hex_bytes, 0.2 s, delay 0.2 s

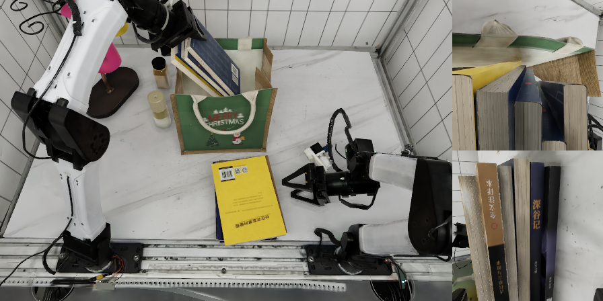R 172 696 282, -91 41 7, 42 91 1, 92. L -75 463 549, 53 78 33, 81 -58 8, 53. Camera 752, 0 87 49, 100 0 0

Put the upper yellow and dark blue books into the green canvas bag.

80480480080080080000A7807C68F093080586EA89
